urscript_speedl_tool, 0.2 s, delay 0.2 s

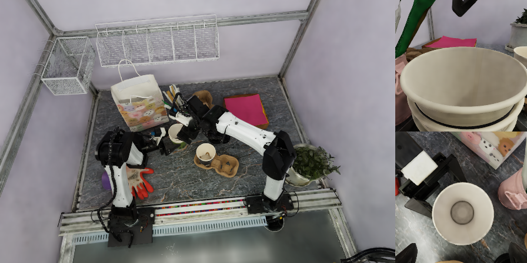R -76 793 458, -52 82 24, 43 1 90, 92. L -132 896 470, 94 4 34, 34 -2 -94, 77. Camera 979, -2 87 49, 100 2 0

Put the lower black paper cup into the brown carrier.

speedl(in_tool([-0.031, -0.004, 0.051, 0.01, -0.05, -0.02]), a=5) # right
rq_move(0) # right
speedl(in_tool([0.000, 0.000, 0.000, 0.00, 0.00, 0.00]), a=5) # left
rq_move(45) # left
